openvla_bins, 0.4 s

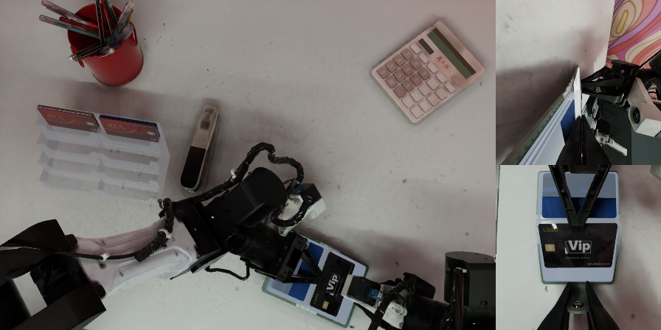R 179 206 770, -57 -4 82, 39 -89 23, 20. L 100 166 749, 78 51 36, 44 -3 -90, 0. Camera 817, -1 -24 -97

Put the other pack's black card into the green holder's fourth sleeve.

128 128 128 128 128 127 0 134 131 131 128 128 128 0
